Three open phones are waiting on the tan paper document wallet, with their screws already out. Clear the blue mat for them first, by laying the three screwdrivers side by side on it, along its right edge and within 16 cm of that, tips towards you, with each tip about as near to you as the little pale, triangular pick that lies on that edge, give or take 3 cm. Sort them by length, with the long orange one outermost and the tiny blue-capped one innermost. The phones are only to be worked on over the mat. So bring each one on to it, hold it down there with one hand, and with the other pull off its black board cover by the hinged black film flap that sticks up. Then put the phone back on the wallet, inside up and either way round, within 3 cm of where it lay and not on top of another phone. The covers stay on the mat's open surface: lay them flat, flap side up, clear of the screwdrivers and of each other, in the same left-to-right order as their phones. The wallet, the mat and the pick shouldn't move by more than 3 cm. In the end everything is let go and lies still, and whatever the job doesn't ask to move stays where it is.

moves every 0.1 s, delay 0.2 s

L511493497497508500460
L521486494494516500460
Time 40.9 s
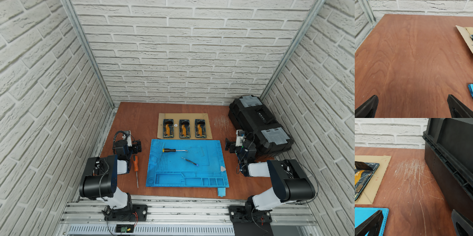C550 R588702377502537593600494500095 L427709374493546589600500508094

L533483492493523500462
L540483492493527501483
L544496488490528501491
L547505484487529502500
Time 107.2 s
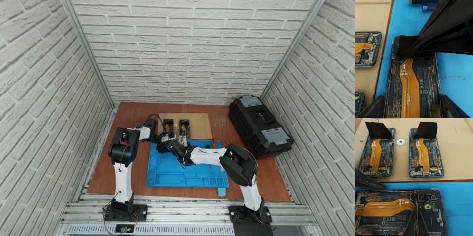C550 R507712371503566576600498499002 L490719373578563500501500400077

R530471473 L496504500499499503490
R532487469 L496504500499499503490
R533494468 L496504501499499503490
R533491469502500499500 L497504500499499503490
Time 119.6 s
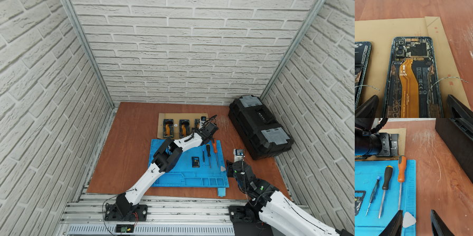C550 R573697338500558582600500500040 L540719404503564577600500496093

L489452497498500501500
L482435499500499499500
L469441498
L458454498501498498500
L454474499
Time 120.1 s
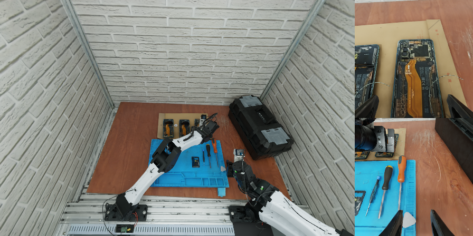C550 R573697338500558582600500499040 L538711403501566575600502496093

L457488502
L465492502
L471489501502501497500
L479481503504501496500
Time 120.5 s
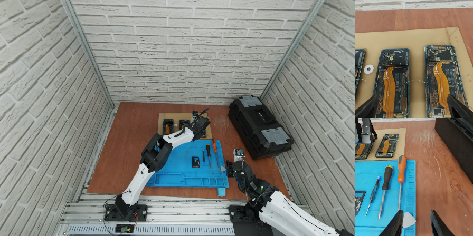C550 R573697338500558582600500499040 L523707401497567574600504500093

L488482505505501495500
L495487505504501496500
L498493504503501496500
L498495502502501497500
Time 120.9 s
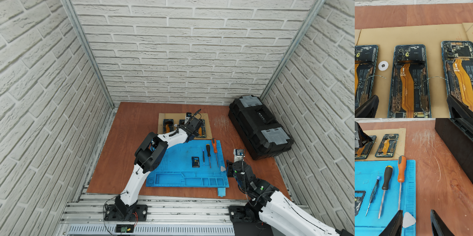C550 R573697338500558582600500499040 L515708401497567574600503501093

L497497502502501498500
L496496503
L496495504502501498500
L496496503
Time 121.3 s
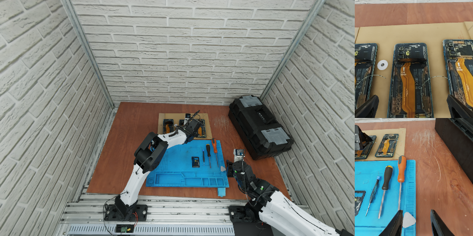C550 R573697338500558582600500499040 L514710401498567575600503501093

L497494503
L499492503
L500490503
L500490503
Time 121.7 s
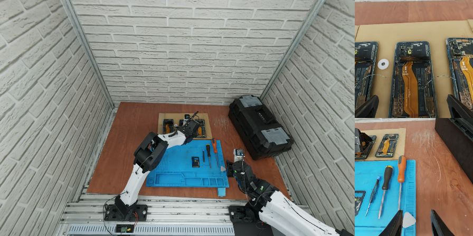C550 R573697338500558582600500499040 L513712401498566575600502501093

L499490502
L499491502
L499491502
L500491501
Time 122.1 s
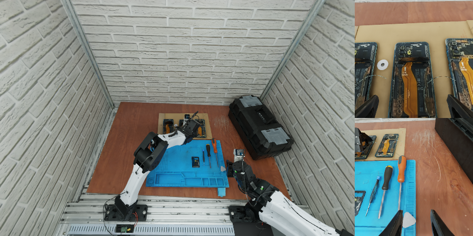C550 R573697338500558582600500499040 L513712401499566575600502500093

L500492501
L501494500
hold
hold
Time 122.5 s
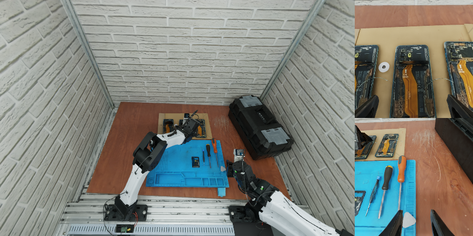C550 R573697338500558582600500499040 L513710402500565576600501500093

L500502500
L500502500
L500502499
L500502500
L500502500
hold
L500502500
hold
L499512500499499500500
L497522500499498500500
L497528500
L497535500
L498539500
